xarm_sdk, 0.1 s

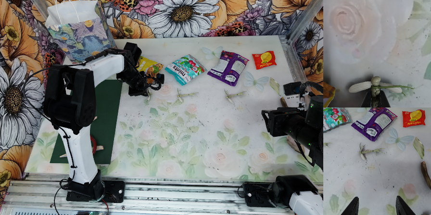R 234 -279 160, 73 11 -67, 14 -99 0, 46. L 395 155 20, 0 -29 -96, -100 -5 1, 11. Camera -20 30 702, 45 7 -89, 3 -100 -6
right.set_servo_cartesian([234.4, -278.8, 160.0, -179.8, -47.9, 8.0])
right.set_gripper_position(419)
left.set_servo_cartesian([395.1, 154.9, 19.9, 179.4, -16.9, -87.2])
left.set_gripper_position(97)

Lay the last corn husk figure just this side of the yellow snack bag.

right.set_servo_cartesian([234.3, -278.9, 159.9, -179.8, -47.8, 8.0])
right.set_gripper_position(418)
left.set_servo_cartesian([397.3, 152.2, 14.8, 179.9, -17.3, -87.4])
left.set_gripper_position(80)
